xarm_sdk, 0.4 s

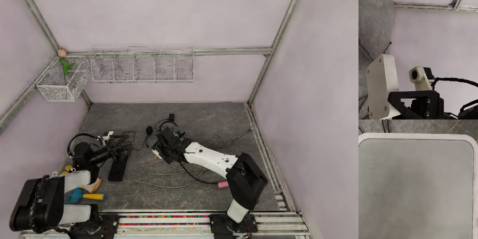R 291 27 132, 40 48 -79, -41 -68 -61, 69. L 303 174 190, 52 -86 -2, 5 0 100, 92. Camera -121 -73 878, 64 0 -77, 0 -100 -1
right.set_servo_cartesian([291.4, 26.8, 132.4, -142.0, -4.2, -34.3])
right.set_gripper_position(637)
left.set_servo_cartesian([302.7, 173.8, 189.8, 91.3, 2.6, 31.1])
left.set_gripper_position(850)

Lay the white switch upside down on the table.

right.set_servo_cartesian([302.8, 6.2, 174.9, -113.3, 4.7, -32.4])
right.set_gripper_position(257)
left.set_servo_cartesian([316.5, 83.6, 192.7, 91.1, 1.0, 24.8])
